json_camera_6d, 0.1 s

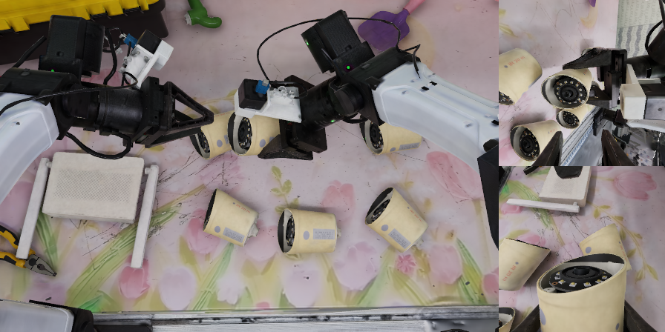R 23 -47 833, -69 31 65, -6 -92 38, 63. L -72 -60 761, 87 10 49, 50 -25 -83, 39. Camera 861, -7 -33 -94
{"right": {"position": [0.023, -0.047, 0.833], "rotation": [-0.723, -0.225, -0.653, -0.057, -0.923, 0.382], "gripper": 0.063}, "left": {"position": [-0.072, -0.060, 0.761], "rotation": [-0.036, -0.964, 0.264, 0.500, -0.246, -0.831], "gripper": 0.039}}

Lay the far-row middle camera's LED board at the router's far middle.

{"right": {"position": [0.010, -0.052, 0.807], "rotation": [-0.666, -0.203, -0.718, -0.086, -0.935, 0.345], "gripper": 0.022}, "left": {"position": [-0.072, -0.060, 0.761], "rotation": [-0.035, -0.963, 0.266, 0.498, -0.248, -0.831], "gripper": 0.039}}
